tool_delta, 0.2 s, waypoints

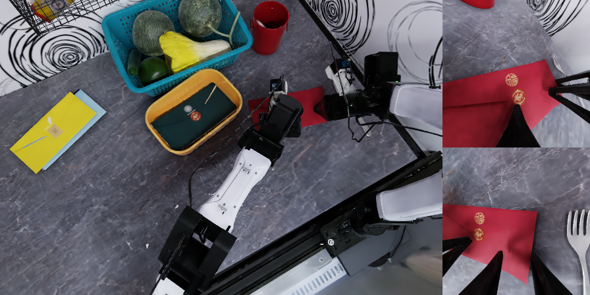R 290 722 341, -36 88 32, 92 26 30, 43. L 187 726 320, 44 65 62, 89 -43 -17, 0. Camera 743, 0 96 30, 100 0 0

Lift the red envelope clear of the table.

R510481493505512527499 L477481508505493499500
